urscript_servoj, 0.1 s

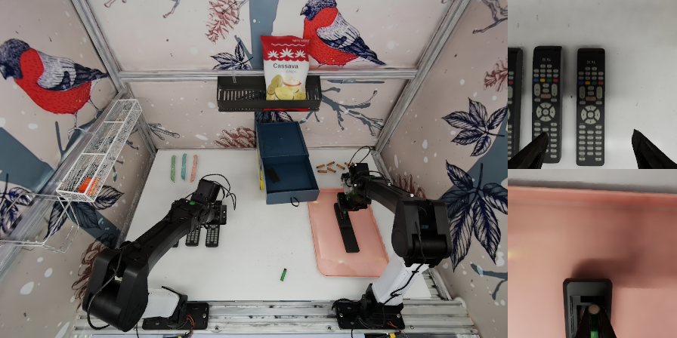R joints -1 104 67 -38 -1 -3, 377 -311 41, 25 2 -97, 2 -100 -1, 9. L joints -20 78 51 -36 -9 -18, 307 218 106, 45 1 -89, 0 -100 -1, 79. Camera -116 53 880, 64 1 -77, 0 -100 -1
servoj([-0.0148, 1.8116, 1.1682, -0.6645, -0.0109, -0.0519]) # right
rq_move(231) # right
servoj([-0.3575, 1.3597, 0.8873, -0.6331, -0.1524, -0.3189]) # left
rq_move(43) # left

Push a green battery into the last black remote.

servoj([-0.0155, 1.7871, 1.1177, -0.6290, -0.0116, -0.0588]) # right
rq_move(255) # right
rq_move(42) # left
